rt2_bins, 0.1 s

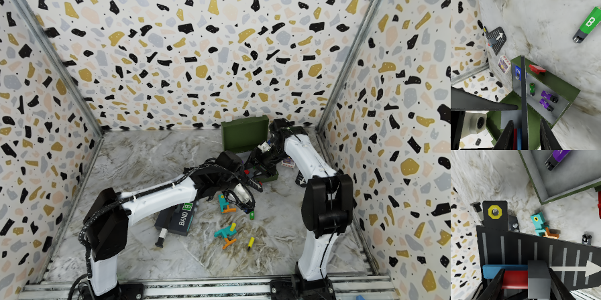R 361 -153 181, 1 64 -77, -29 -74 -61, 44. L 326 -133 175, 44 -57 -69, -21 68 -70, 25. Camera -119 -55 884, 64 -2 -77, -3 -100 0

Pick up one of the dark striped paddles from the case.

0 129 128 128 128 128 129 162 128 128 128 128 129 129 255
